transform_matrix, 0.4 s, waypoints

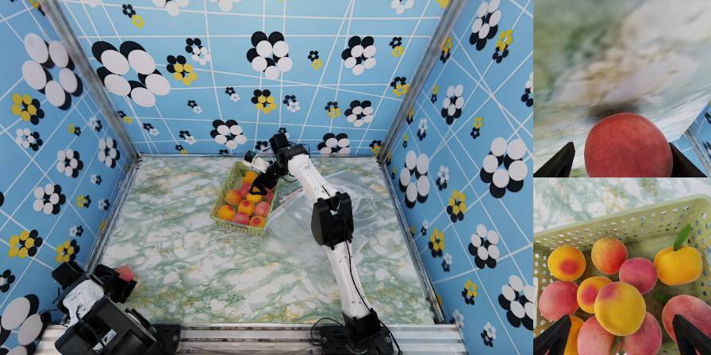R 490 -11 122, 10 60 -79, 91 -38 -17, 91. L 165 422 38, 52 4 -85, 34 90 25, 82. Camera -118 -50 904, 63 1 -77, 1 -100 0
right matrix: 0.399 0.911 0.101 0.490 0.704 -0.376 0.603 -0.011 0.588 -0.170 -0.791 0.122; gripper: 0.091
left matrix: -0.783 0.344 0.519 0.165 0.425 0.904 0.041 0.422 -0.455 0.252 -0.854 0.038; gripper: 0.082

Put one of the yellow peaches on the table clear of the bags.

right matrix: 0.429 0.902 0.058 0.486 0.722 -0.380 0.578 0.006 0.543 -0.206 -0.814 0.075; gripper: 0.086
left matrix: -0.782 0.345 0.520 0.166 0.426 0.904 0.042 0.422 -0.455 0.255 -0.853 0.037
